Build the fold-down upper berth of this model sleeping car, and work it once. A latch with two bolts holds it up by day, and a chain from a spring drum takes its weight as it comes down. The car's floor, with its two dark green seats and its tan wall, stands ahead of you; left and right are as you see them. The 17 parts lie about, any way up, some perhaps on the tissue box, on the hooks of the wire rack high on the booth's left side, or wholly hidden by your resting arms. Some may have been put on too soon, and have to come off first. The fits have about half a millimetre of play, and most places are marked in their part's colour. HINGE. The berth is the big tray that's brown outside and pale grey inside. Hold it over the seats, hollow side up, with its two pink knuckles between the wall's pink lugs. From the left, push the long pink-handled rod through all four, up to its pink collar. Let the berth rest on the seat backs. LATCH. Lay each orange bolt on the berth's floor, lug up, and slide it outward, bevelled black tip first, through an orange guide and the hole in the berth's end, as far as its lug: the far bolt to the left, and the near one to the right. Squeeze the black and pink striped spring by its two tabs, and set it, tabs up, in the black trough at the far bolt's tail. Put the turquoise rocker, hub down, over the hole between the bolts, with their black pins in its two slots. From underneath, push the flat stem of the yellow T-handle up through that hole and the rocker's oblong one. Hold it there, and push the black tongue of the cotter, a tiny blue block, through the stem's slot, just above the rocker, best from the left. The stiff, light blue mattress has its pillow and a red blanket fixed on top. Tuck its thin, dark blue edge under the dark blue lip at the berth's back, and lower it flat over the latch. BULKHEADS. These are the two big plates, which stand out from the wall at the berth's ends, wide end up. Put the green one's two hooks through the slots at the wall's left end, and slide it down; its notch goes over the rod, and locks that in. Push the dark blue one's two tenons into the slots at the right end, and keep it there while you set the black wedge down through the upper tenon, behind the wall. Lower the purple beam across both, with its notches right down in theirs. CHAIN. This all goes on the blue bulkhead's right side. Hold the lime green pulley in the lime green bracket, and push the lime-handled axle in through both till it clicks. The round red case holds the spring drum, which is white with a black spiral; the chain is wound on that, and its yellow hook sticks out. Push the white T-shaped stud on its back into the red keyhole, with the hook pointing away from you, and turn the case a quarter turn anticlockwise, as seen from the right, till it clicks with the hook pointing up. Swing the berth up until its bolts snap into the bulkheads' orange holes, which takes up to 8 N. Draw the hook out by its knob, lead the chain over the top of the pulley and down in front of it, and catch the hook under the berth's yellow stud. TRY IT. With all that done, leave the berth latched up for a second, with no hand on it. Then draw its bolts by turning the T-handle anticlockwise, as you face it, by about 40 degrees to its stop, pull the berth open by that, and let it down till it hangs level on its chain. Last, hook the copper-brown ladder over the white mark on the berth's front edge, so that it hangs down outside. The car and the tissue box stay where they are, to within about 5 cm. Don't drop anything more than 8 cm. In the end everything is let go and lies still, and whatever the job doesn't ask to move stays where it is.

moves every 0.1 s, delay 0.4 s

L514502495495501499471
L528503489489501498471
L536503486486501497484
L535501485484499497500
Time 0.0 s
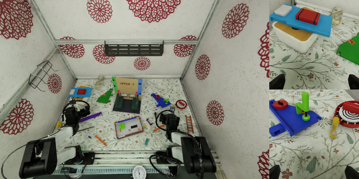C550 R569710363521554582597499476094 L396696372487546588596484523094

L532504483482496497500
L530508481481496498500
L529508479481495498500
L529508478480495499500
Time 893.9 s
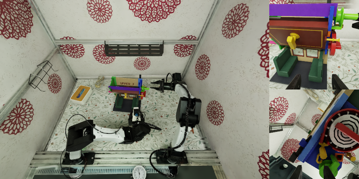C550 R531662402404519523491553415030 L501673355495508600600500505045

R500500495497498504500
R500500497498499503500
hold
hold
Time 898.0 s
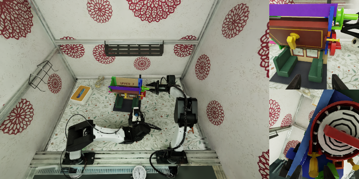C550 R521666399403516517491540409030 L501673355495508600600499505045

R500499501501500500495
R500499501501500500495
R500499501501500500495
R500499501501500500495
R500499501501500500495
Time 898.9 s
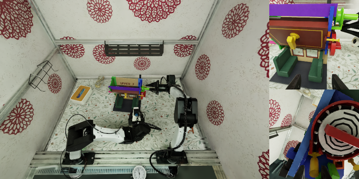C550 R521665400403517517491541409022 L501673355495508600600499505045

R500500500500500500495
R500500500500500500495
R500500500500500500495
R500500500500500500495
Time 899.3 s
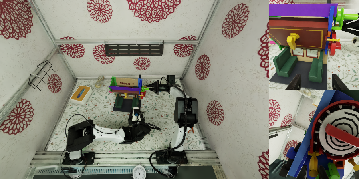C550 R521665400403517517491541409015 L501673355495508600600499505045

R500500500500500500508
hold
hold
hold
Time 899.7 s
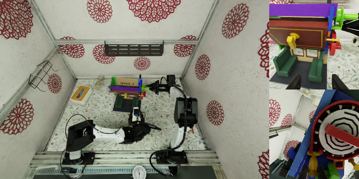C550 R521665400403517517491541409013 L501673355495508600600499505045

R500493501499500500500
R500486501497500500500
R500480502496500500500
R501475502
R501473502
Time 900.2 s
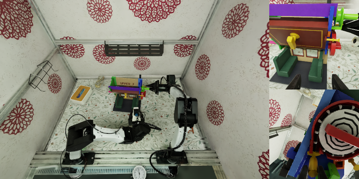C550 R521665400403517517491541409013 L501673355495508600600499505045

R501476499502499500500
R500478495503499500500
R500478491504500500500
R500478487505500500500
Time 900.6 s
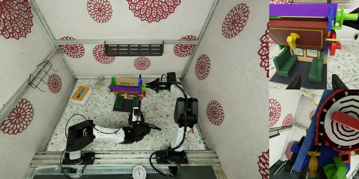C550 R521660401403518517491538408013 L501673355495508600600499505045

R500476484506500500500
R500480481506500500500
R499486480505500500500
R499491479506500500500
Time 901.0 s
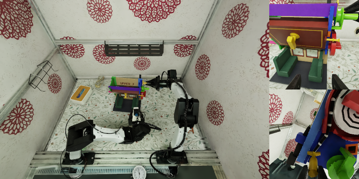C550 R521654400403518517491541409013 L501673355495508600600499505045

R499493479508499500500
R500495478510500500500
R499497478512500500500
R499498481515500499500
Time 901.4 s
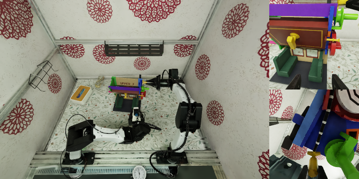C550 R520648395403517519491547412013 L501673355495508600600499505045

R499497486517499499500
R500498490518499499500
R500501492519499499500
R500502492519499499500
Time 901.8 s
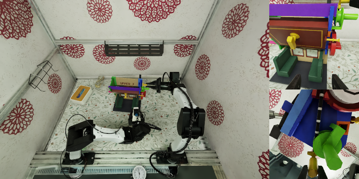C550 R520647388403516520492554416013 L501673355495508600600499505045

R500501493520499499500
R499500493521499498500
R499500493521499498500
R499501493521499498500
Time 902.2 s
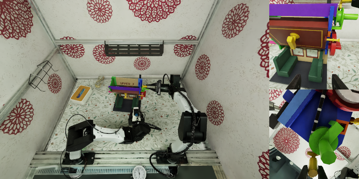C550 R520647385404514522493567426013 L501673355495508600600499505045

R499502492521499499500
R500502493520499499500
R499502493521499498500
R499501493521499498500
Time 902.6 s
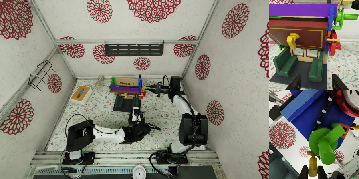C550 R520648384404512525494579439014 L501673355495508600600499505045

R499503492521499498500
R499504492521499498500
R499504493521499498500
R499504493521499498500
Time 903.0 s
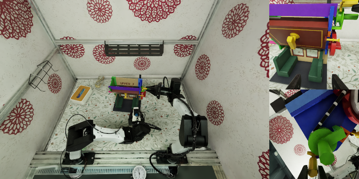C550 R520649382404509527496588453014 L501673355495508600600499505045

R499504493520499498500
R499505493520498498500
R499506494520499498500
R499507494520499498500
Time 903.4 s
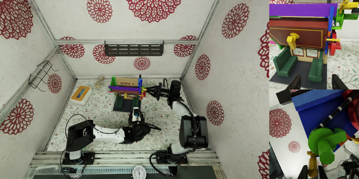C550 R519650381404506528497595470014 L501673355495508600600499505045

R499510495520499498500
R499511496519499498500
R499513497519499498500
R499514497519499498500
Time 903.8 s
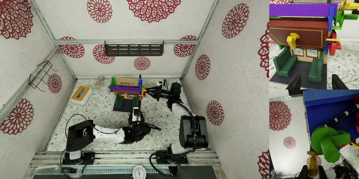C550 R519651379404503529499599488014 L501673355495508600600499505045

R499514497519499498500
R499513497518499498500
R499513497518499498500
R499514497518499498500
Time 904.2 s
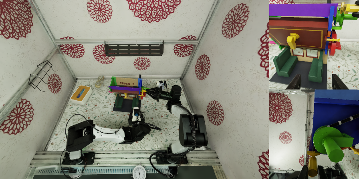C550 R519652379404499529501600507014 L501673355495508600600499505045

R499515497518499498500
R499515496518499497500
R499515496518499497500
R499515496517499497500
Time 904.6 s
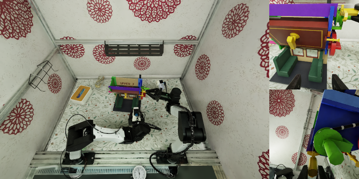C550 R519653379404495528503597525014 L501673355495508600600499505045

R499517497517499497500
R499518497516499496500
R500518496516499495500
R500518496516499494500
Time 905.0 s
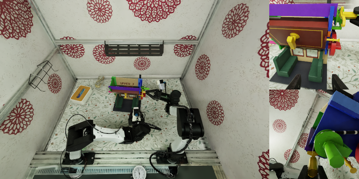C550 R519654379404492527505590543014 L501673355495508600600499505045

R500519497515499493500
R500520498514499493500
R501521500514499493500
R501521501513498494500
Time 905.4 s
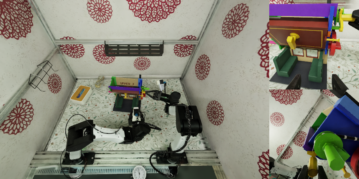C550 R519656379404490526508580559014 L501673355495508600600499505045

R501522501513498494500
R501520501513498494500
R501518501514498493500
R500517500510498495500
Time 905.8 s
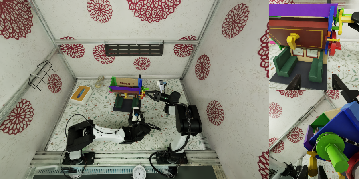C550 R519657379404491525513567573014 L501673355495508600600499505045

R501517500504498496500
R501517500499498498500
R501516500496498498500
R501516500495498499500
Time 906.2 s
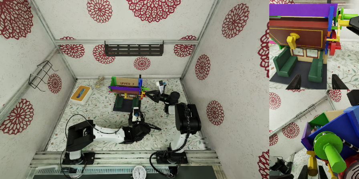C550 R519659380403492524516554583014 L501673355495508600600499505045

R501515499495498499500
R501514499495498499500
R501510498496499499500
R501507498497499500500
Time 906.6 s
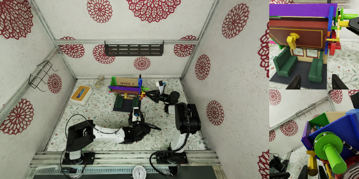C550 R519659380403492523517549586014 L501673355495508600600499505045

R500505499497500500500
R500504499
R500502499
hold
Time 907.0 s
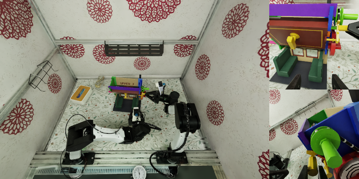C550 R519662380403494522516550585014 L501673355495508600600499505045

hold
hold
hold
R500498501
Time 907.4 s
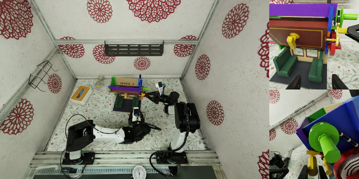C550 R519663379403494522516552584014 L501673355495508600600499505045

R500498501
R500498501
R500498500
R500498500
R500498500
R500498500
R500498500
R500498500
R500499500504500499500
R500499500507500498500
R500500500510500498500
R500500501512501497500
R500501501513501497500
R500501501514501497500
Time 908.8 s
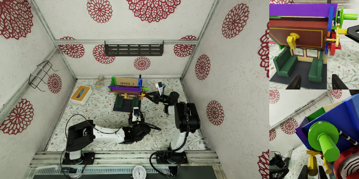C550 R519664379403495522516552584014 L501673355495508600600499505045

R500501501514501497500
R500502501514501497500
R500502501514501497500
R500503502514501497500
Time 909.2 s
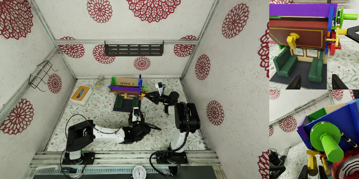C550 R519664379403495522517544588014 L501673355495508600600499505045

R500503502514501497500
R500504502514501497500
R500504503514501497500
R500505504513501497500
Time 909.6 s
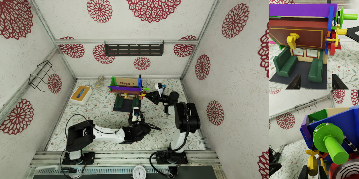C550 R519664379403495522519533592014 L501673355495508600600499505045

R500505505513500497500
R500505506513500497500
R500505507513500497500
R500505508513500497500
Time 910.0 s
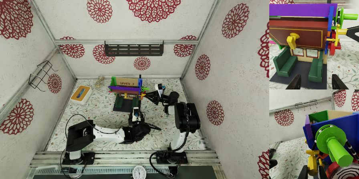C550 R519664379403495522520521596014 L501673355495508600600499505045

R500505508514500497500
R500505508513500497500
R500504507510500498500
R500504506507500498500
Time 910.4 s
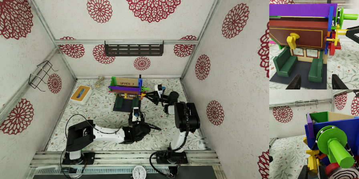C550 R519664380403495522521511597014 L501673355495508600600499505045

R500504506505500499500
R500503506503500499500
R500503506
R500503506
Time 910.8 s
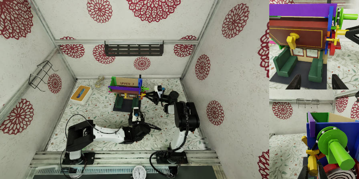C550 R519665380402495521521501598014 L501673355495508600600499505045

R500502504
R500501502
hold
hold
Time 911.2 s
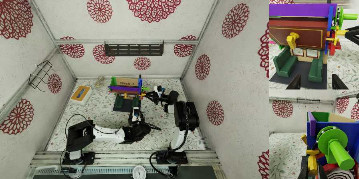C550 R519665381402495520520497598014 L501673355495508600600499505045

R500502500497502501500
R501504499495503502500
R501504499495503502500
R501504499495503502500
R501502499497502501500
R501502499498502501500
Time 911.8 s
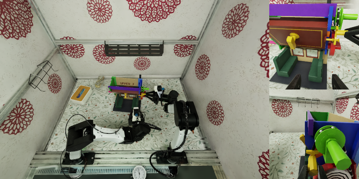C550 R519665382402495521521496598014 L501673355495508600600499505045

hold
R501501499498502501500
hold
hold
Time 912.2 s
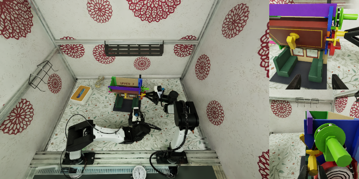C550 R519666382402495521522499598014 L501673355495508600600499505045

R501498501
R501497501
R501497501
R501498501
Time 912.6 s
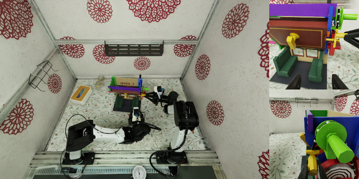C550 R519667381403495522522501598014 L501673355495508600600499505045

R501498501
R501498500
R500498500
hold
hold
